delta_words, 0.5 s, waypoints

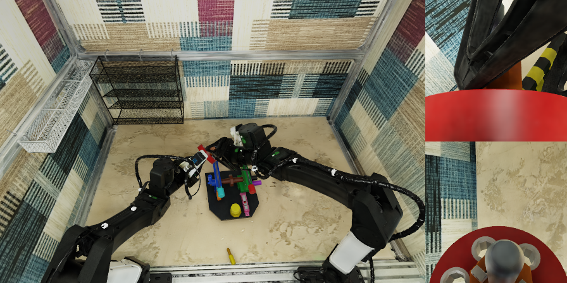R -2 641 500, -76 48 45, 52 85 -2, 59. L -52 667 491, 59 22 78, 65 43 -62, 22. Camera 872, -1 76 65, 100 1 0

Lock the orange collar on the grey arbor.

R right 25 up 10 near 6 cw 3 tipright 1 open 1 L left 3 down 8 tipnear 1 ccw 1 tipleft 1 close 13
